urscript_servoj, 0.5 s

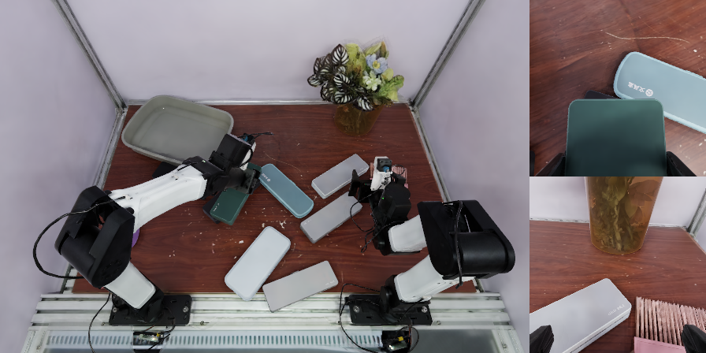R joints 3 92 11 66 5 -2, 362 -306 99, 96 -5 -26, -3 -100 7, 94. L joints -36 94 62 -23 -6 -10, 347 73 114, 52 -25 -82, -42 -91 2, 69. Camera -111 10 846, 53 0 -85, 0 -100 0
servoj([0.0538, 1.5977, 0.1943, 1.1440, 0.0822, -0.0432]) # right
rq_move(1) # right
servoj([-0.6220, 1.6319, 1.0796, -0.3985, -0.0975, -0.1675]) # left
rq_move(70) # left

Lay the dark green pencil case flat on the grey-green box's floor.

servoj([-0.4288, 1.7723, 1.3186, -0.4986, 0.0340, -0.0255]) # left
rq_move(122) # left
